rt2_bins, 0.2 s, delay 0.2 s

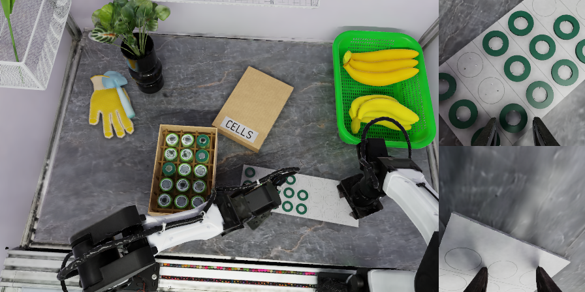R 213 -296 19, -11 1 -99, -91 -41 10, 50. L 205 -48 29, 33 -38 -86, -74 -67 1, 37. Camera 43 53 901, 34 2 -94, 6 -100 0

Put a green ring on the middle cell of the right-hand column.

0 128 128 128 128 128 128 116 128 128 126 129 129 128 148
